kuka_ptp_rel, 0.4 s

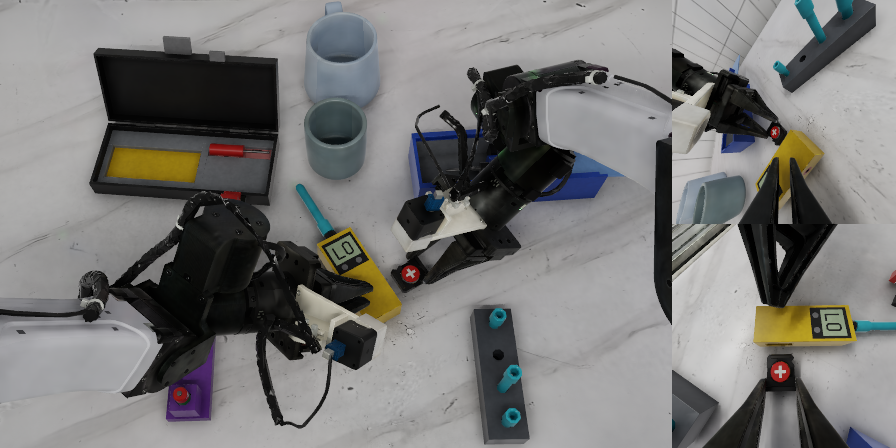R joints 16 128 90 -64 -42 -108, 326 -96 28, -34 59 -73, 87 49 -1, 29. L joints -39 102 38 28 27 71, 276 -18 55, 27 -81 -52, -72 19 -67, 10. Camera 10 -4 703, 47 1 -88, 0 -100 -1

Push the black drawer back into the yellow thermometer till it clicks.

R: PTP_REL {A1 0.42, A2 -0.39, A3 -0.65, A4 0.59, A5 -0.09, A6 0.57}
R: GRIP(23.2)
L: PTP_REL {A1 -0.12, A2 1.96, A3 -0.42, A4 2.09, A5 -0.31, A6 0.05}
L: GRIP(8.6)
